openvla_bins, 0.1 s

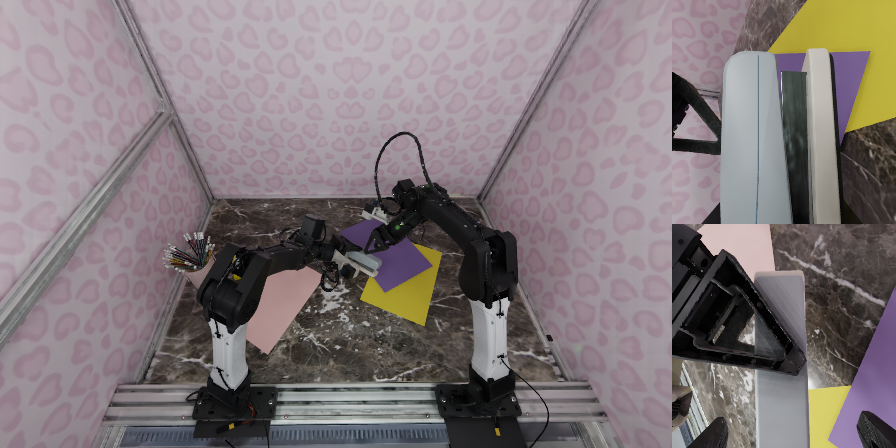R 115 73 862, -65 60 47, 50 -12 85, 72. L 61 103 891, 86 18 48, -35 88 31, 52. Camera 847, 1 -65 -76

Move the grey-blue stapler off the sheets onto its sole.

123 134 131 128 128 128 190 128 127 126 128 129 128 34
